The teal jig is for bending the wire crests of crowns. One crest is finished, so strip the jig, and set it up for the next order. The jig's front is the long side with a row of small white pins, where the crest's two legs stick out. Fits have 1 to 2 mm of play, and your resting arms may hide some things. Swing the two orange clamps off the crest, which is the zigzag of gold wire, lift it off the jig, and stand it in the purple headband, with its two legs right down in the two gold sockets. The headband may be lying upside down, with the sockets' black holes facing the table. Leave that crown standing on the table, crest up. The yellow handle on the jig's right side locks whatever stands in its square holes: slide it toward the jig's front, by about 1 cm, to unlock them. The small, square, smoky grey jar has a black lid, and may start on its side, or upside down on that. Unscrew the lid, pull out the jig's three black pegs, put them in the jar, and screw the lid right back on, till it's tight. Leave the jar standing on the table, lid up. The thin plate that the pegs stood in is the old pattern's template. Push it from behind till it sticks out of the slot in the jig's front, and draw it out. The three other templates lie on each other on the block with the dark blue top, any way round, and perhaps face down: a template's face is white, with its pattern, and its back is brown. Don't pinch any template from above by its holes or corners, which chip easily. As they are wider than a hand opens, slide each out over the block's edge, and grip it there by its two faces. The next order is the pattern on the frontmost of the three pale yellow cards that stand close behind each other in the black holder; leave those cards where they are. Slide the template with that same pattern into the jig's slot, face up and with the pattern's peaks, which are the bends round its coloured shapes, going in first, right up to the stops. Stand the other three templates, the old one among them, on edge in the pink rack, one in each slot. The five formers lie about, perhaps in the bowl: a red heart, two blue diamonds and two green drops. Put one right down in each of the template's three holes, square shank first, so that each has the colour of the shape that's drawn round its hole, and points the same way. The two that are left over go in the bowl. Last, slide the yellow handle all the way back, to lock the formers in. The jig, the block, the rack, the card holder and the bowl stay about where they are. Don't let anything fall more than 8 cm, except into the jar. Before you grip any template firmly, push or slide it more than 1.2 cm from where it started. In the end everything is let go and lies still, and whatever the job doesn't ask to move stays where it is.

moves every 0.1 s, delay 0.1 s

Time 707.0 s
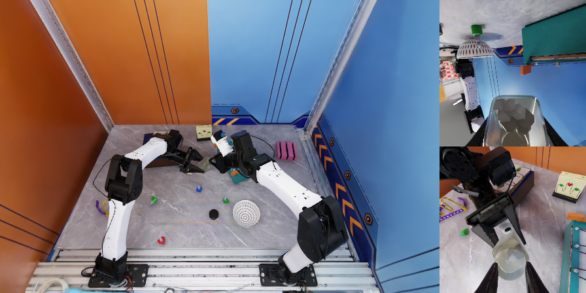C549 R494663381434560546568519571029 L488681385593525472531490594045

R520499484493500490500
R519492480493500487531
R513483477494498485531
R510483475495497482516
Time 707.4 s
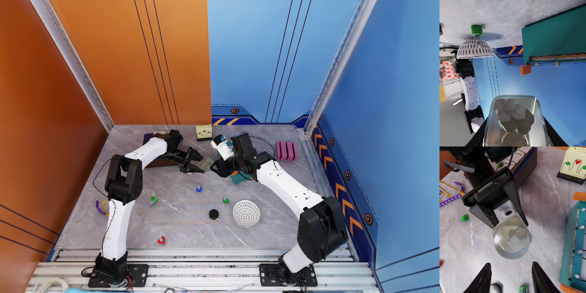C549 R498665376440570538568519570059 L488681385593525472531490594045

R507491472494496480500
R508505470492496477500
R510516471490497476500
R510526472489497475500
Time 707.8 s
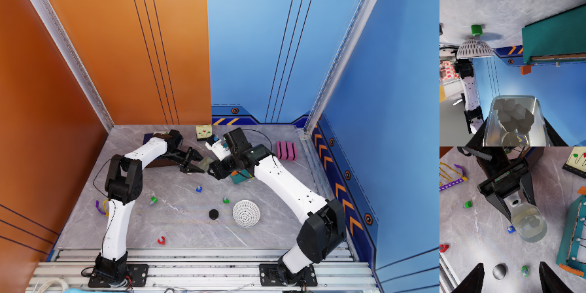C549 R496663368450581531566512574059 L488681385593525472531490594045

R510529473489497475500
R509531473490497475500
R508531474491497476500
R508534476492497477500
